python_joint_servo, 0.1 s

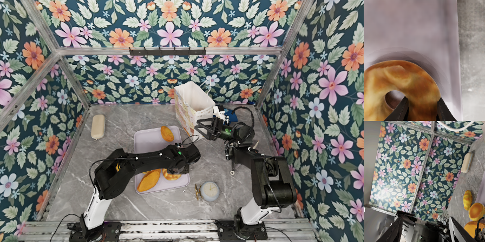R joints 3 92 42 79 -71 102, 341 -129 296, 24 96 14, 29 7 -96, 61. L joints -57 122 88 -47 -13 -57, 270 -40 24, 28 0 -96, 1 -100 0, 31. Camera -124 -52 893, 63 -1 -77, -1 -100 0
right.servo_j([0.052, 1.609, 0.741, 1.374, -1.239, 1.778])
right.gripper.move(0.061)
left.servo_j([-0.991, 2.136, 1.542, -0.818, -0.229, -0.990])
left.gripper.move(0.031)

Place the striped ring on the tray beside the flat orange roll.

right.gripper.move(0.060)
left.servo_j([-0.991, 2.136, 1.542, -0.818, -0.229, -0.989])
left.gripper.move(0.052)
